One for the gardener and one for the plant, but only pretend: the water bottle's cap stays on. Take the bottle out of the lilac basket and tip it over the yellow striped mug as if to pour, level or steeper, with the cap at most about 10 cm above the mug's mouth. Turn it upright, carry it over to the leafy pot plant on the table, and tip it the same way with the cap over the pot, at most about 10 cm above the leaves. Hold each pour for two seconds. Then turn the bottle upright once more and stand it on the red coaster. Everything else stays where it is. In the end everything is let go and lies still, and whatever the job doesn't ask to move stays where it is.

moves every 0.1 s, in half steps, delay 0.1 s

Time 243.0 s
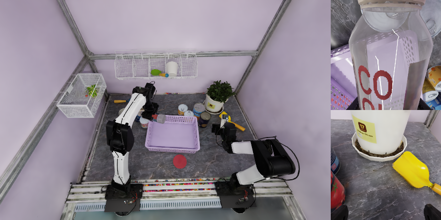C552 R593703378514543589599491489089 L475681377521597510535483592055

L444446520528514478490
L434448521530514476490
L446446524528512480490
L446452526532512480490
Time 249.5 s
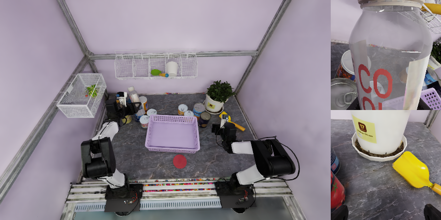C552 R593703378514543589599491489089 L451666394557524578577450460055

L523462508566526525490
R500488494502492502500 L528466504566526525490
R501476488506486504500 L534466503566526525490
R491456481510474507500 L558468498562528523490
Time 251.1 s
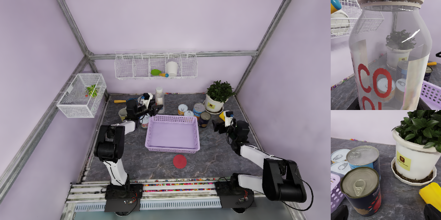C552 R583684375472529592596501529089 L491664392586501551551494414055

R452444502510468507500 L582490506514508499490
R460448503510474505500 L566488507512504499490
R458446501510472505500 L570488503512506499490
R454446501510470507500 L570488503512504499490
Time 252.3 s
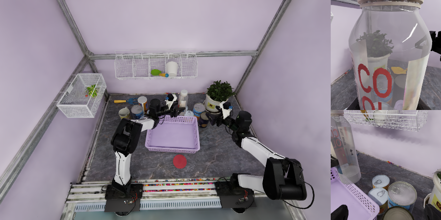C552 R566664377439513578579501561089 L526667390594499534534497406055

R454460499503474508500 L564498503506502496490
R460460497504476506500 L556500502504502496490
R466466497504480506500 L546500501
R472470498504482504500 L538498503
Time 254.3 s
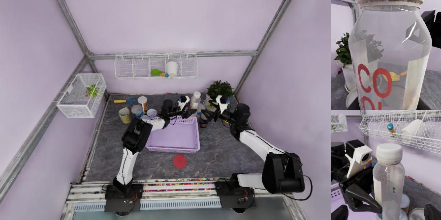C552 R555653377423506563563501577089 L543669389596498529529497404055

L500494500
L500496500
hold
hold
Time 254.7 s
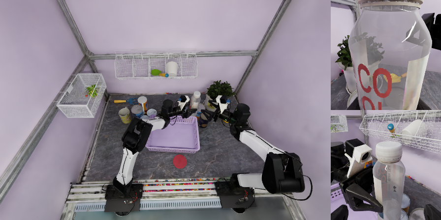C552 R555653377422506563563502578089 L543668389596497529529499404055

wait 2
R489502515500496498500
R480502529502492498500
R463504543502486498500
R457506543502484498500
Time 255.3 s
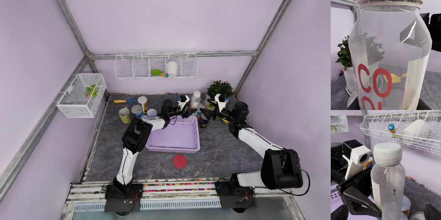C552 R553653380421506561561502579089 L543668389596497529529498404055

R457500537504484498500
R472496520506488498500
R477494514506490498500
R477496512506490498500
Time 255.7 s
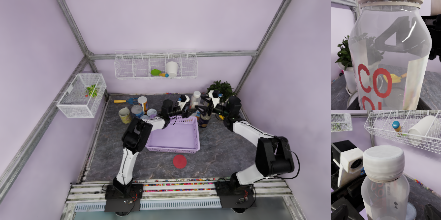C552 R546654386417507555555503583089 L543668389596497529529498404055

R475498514506490498500
R477502512504490498500
R487502507504494498500
R488500505504494498500
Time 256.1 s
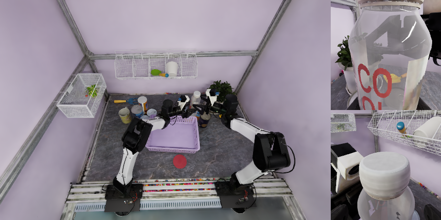C552 R543654388414507551551503586089 L543668389596497529529498404055

R488500505504494498500
R485502507504494498500
R488504505504496498500
R492504505504496498500
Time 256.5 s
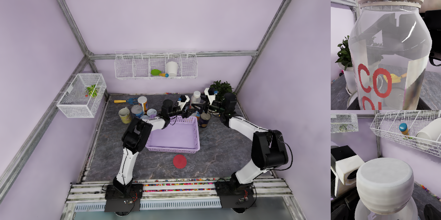C552 R540654390413506548549503587089 L543668389596497529529498404055

R492502505
R496500504
hold
R498500500504498498460
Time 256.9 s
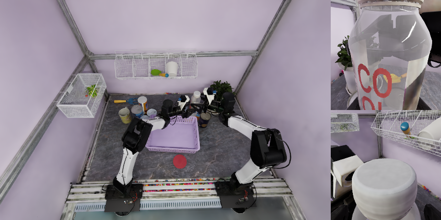C552 R539654390412506548548503588089 L543668389596497529529498404055

R500500500504498498460
R500500500504498498460
R500502500504498498460
R500502500504498498460
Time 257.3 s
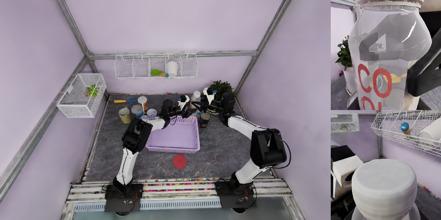C552 R539654390412506547548503588055 L543668389596497529529498404055

R500502500504498498460
R500502500502498498460
hold
hold
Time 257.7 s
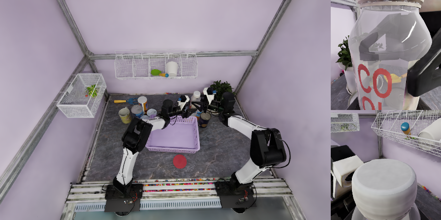C552 R539654390412506547547502588055 L543668389595497530530498405055

hold
hold
L500500498500502500535
L500500498500502500535
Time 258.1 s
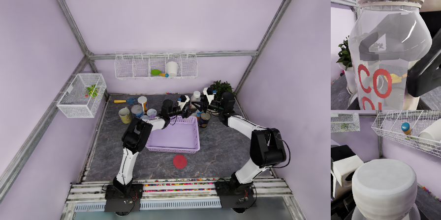C552 R539654390412506547547501588055 L543668389595497530530499405057

L500500498498502500530
R502498502
R502496502496504504490
R502496502496504504490
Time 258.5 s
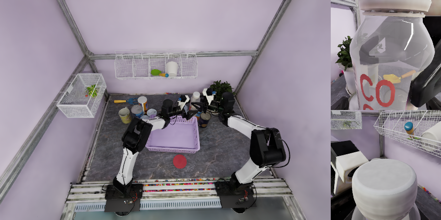C552 R539655390411507545545499589055 L543668389596497529529498404088

R504496502496504504490
R502496502 L482502495
R502496502 L465500491
R515484511500506502490 L439498481
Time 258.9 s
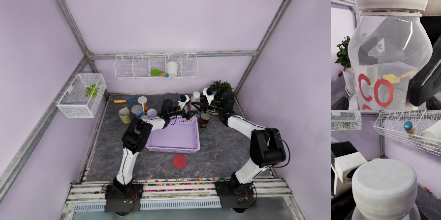C552 R539655390411507545546501589055 L543668388596497528528498404088

R527474520500508502490 L416486476502502502500
R530470522500506502490 L415464478508500499500
R544458533498510504490 L431450479512502495500
R553456540494510506490 L448458474512504495500
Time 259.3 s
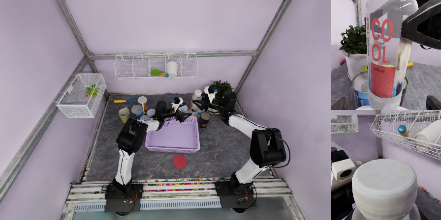C552 R543651393413505549549502587055 L531670386596500529529495404088

R561456545489510507490 L454472472508504497500
R565464549479512510490 L465480479506502498500
R563474549469512514490 L475476486508500499500
R545490535469508514490 L487474489508500497500
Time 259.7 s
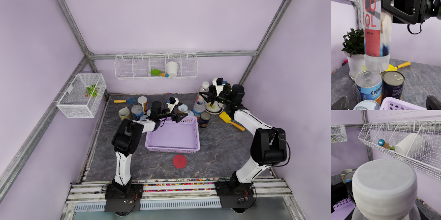C552 R552642400417503556556506583055 L527669384596500527527495404088

R538498531461506517490 L489478489508500497500
R536502531454506521490 L489480491506500498500
R536502533450508526490 L489482491506500498500
R538504531448510528490 L490482495
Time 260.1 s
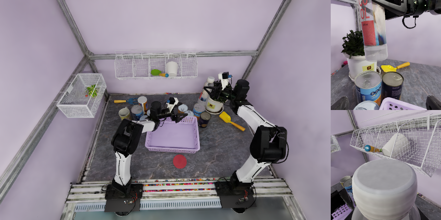C552 R560639407420506560560526576055 L527668383596499527526496404088

R532508526446510528490 L492488497
R528510526446512530490 L496496500
R526512526446512530490
R526514526446512530490
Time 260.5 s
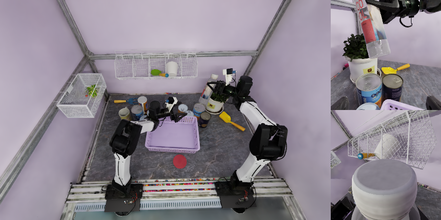C552 R564638410423509563558551564055 L526666383596498527527498404088

R528514526446514530490
R528516526446514530490
R528516522446514530490
R526516522446514530490
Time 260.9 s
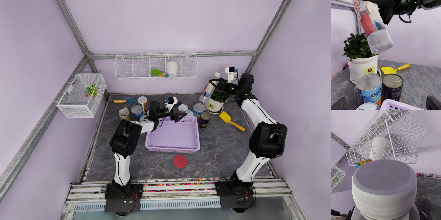C552 R567638413425513565553569548055 L526666383596498527527498404088

R524518522446514530490
R525520520446514530490
R523522520446512530490
R523522518446512530490
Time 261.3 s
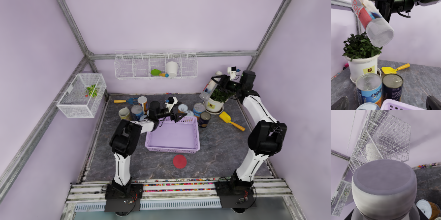C552 R571638417428518567544587523055 L526666383596498527527498404088

R523522518445514532490
R521522514445514532490
R521524514445514532490
R521522514445512532490
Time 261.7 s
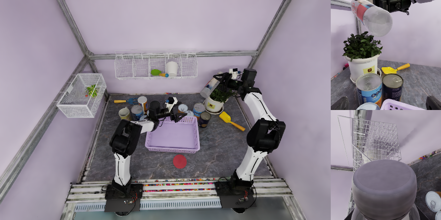C552 R574639420429523567533595502055 L526666383596498527527498404088

R521524512446512530490
R519524509448512530490
R514524503458510523490
R512526501460508523490
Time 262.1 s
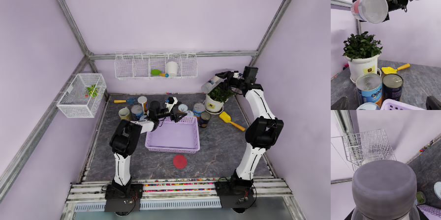C552 R577640422430528566517596477055 L526666383596498527527498404088

R514524503458510525490
R512520505466508522490
R512518503469506518490
R508518501471504516490
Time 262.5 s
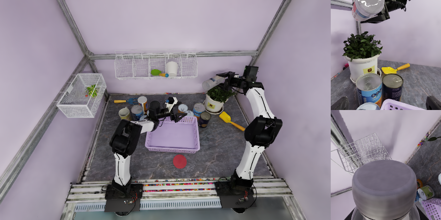C552 R578642423431531565508593464055 L526666383596498527527498404088

R506514500479502512490
R504516496485502509490
R502516496489500507490
R500516496492498503490
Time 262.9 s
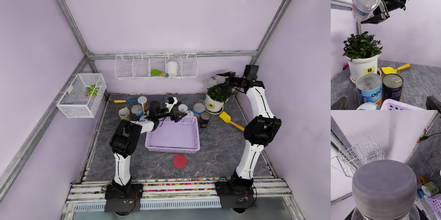C552 R579642423431533564502590456055 L526666383596498527527498404088

R500514496494498504490
R500514496494498502490
R500512498
R500512498
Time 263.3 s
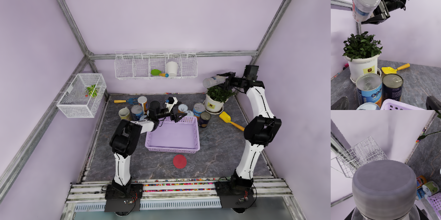C552 R579642423431534564501589454055 L526666383596498527527498404088

R500510500
R498506500
hold
R498498498
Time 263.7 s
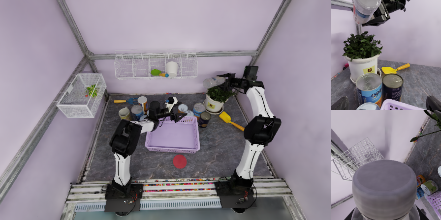C552 R580644423431535563501588453055 L526666383596498527527498404088

R498496498
hold
hold
hold
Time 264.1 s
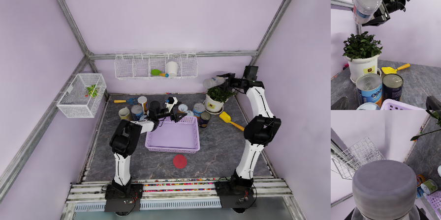C552 R579644423430534563501588453055 L526666383596498527527498404088

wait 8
R496498496506500494490
R493496489511500487490
R486494479520500475490
R482476471533502464490
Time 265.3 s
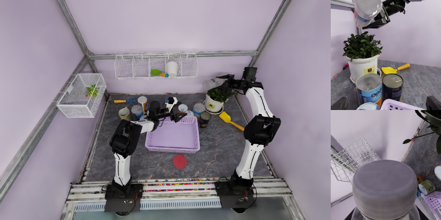C552 R580649422431537562504588452055 L526666383596498527527498404088

R477458462543502457490
R473450462550500452490
R476454468552502450490
R482464473550504448490
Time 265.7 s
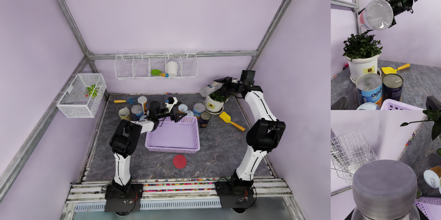C552 R575647415436539566522592467055 L526666383596498527527498404088

R486474473550506448490
R488474473550506448490
R488470473550506448490
R490464475552506448490
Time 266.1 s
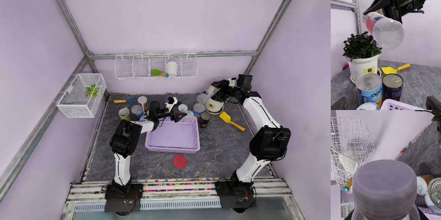C552 R571649409443541571541589481055 L526666383596498527527498404088

R490462473552506450490
R490464471552506450490
R490464471552506450490
R490462471552508450490
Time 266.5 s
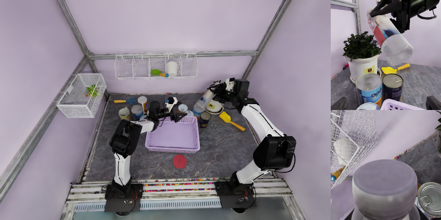C552 R567649403451540578561579498055 L526666383596498527527498404088

R490462469552508450490
R490460467552508452490
R492460467554508452490
R493458465554508452490
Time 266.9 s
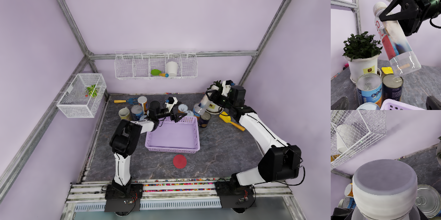C552 R562650395458535584579560515055 L526666383596498527527498404088

R491458461554510452490
R487456459554510454490
R484456451554510454490
R482456447554510454490
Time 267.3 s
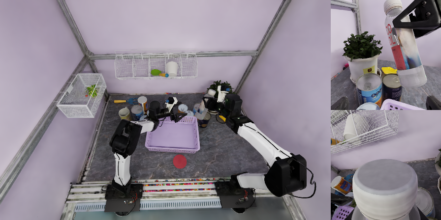C552 R557650386462527589589536527055 L526666383596498527527498404088

R480458440551512460490
R479460436547512467490
R483460439542514473490
R485462439535514483490
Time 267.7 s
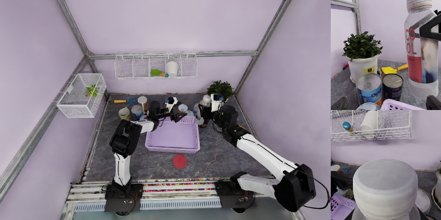C552 R549650374463519591593513535055 L526666383596498527527498404088

R485466439529514490490
R483472435524514496490
R494472451520514499490
R496476452516514501490
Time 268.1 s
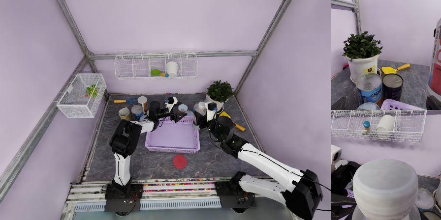C552 R542650362462513591592503538055 L526666383596498527527498404088

R494480447514514503490
R485486435514512505490
R492484449512512507490
R498486452510516507490
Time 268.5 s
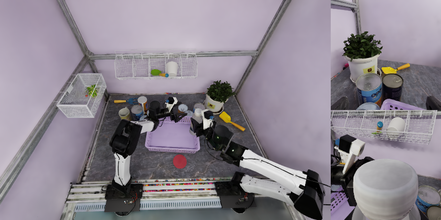C552 R537650353460511591591500540055 L526666383596498527527498404088

R498486448509516509490
R491492433507512509490
R498490450507512511490
R503494454505516510490
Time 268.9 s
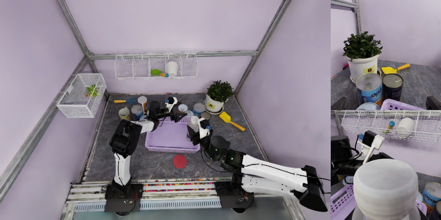C552 R530652341457509590590498544055 L526666383596498527527498404088

R500498450505516512490
R493504437503512512490
R497502454503512512490
R501510458501516512490
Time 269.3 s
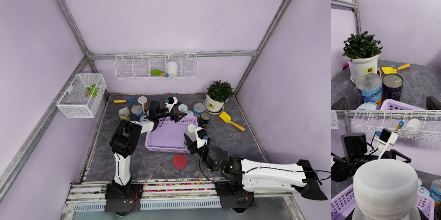C552 R526653332455508589589497545054 L526666383596498527527498404088

R499518456501516514490
R490528441499512512490
R497522458499512512490
R502530472499514514490
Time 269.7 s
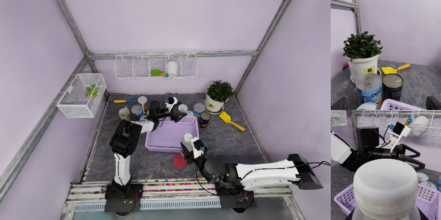C552 R521659321453508588588496548054 L526666383596498527527498404088

R504542478501516514490
R496560474499514512490
R499538480499512512490
R506530502499512516490
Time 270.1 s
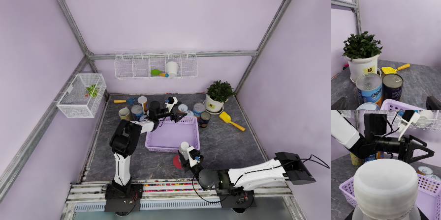C552 R518670316453509588588493547054 L526666383596498527527498404088

R511526517501514518490
R508540521501512514490
R506536521499512510490
R507514515499510514490
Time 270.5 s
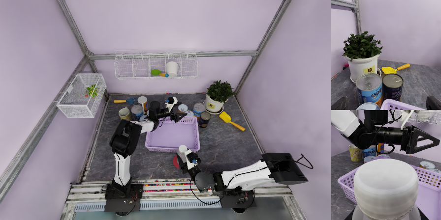C552 R517676317455508589589494545054 L526666383596498527527498404088

R505504512499506514490
R507508513499506512490
R509514515499506508490
R507514513501506508490
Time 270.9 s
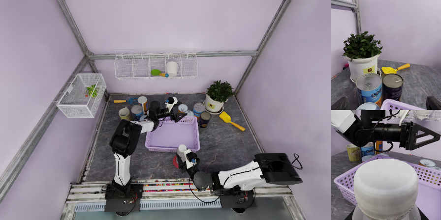C552 R517679319456507590590496544054 L526666383596498527527498404088

R507510513501506508490
R507510513501504508490
R509508513500504506490
R509504509500504506490
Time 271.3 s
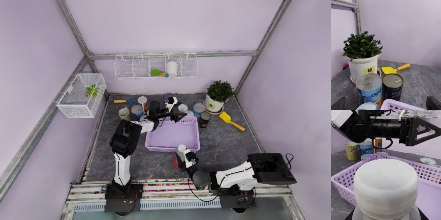C552 R517682321457507590590496544054 L526666383596498527527498404088

R508500505500504506490
R508500503500506506490
R510500505500506504490
R510500505502506504490
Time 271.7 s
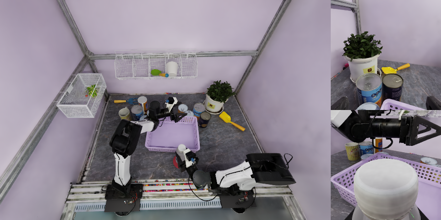C552 R517682321456507590590497544054 L526666383596498527527498404088

R510498503502506504490
R510500503500506504490
R510498505500506502490
R508498503
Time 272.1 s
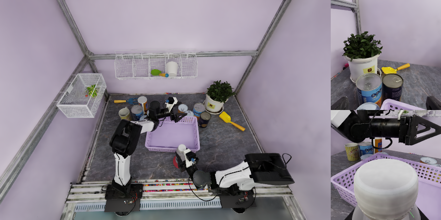C552 R517682321457506590590498543054 L526666383596498527527498404088

R506498502
R504498502
hold
hold
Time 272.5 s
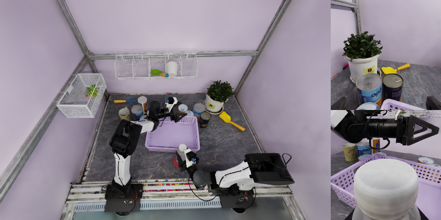C552 R518682322458506591591498542054 L526666383596498527527498404088

hold
R500504500
R500510500
R500516500
R498520500
R498522500
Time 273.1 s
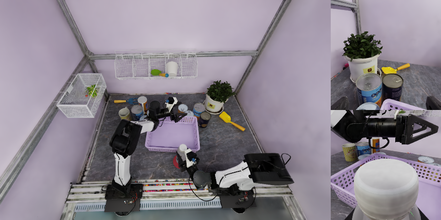C552 R518684322458506591591498542054 L526666383596498527527498404088

R498520500
R498512500
R498512500
R498514500
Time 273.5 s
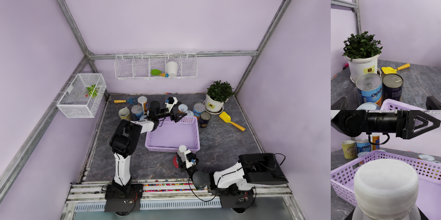C552 R518686322458506591591498542054 L526666383596498527527498404088

R498518500
R498520500
R498524500
R498528498
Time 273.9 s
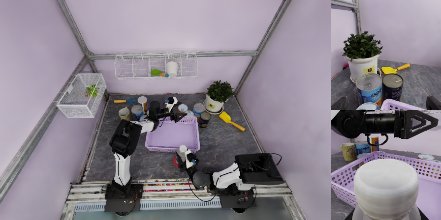C552 R518686322460504591591501540054 L526666383596498527527498404088

R500500500500500500490
R500500500500500500490
hold
R498502500
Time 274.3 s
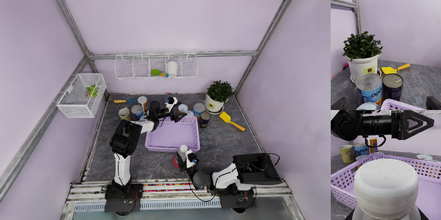C552 R519686322461503592592503539054 L526666383596498527527498404088

R498504500
R498504500500498498535
R498502500500498498535
R498502498500498498530
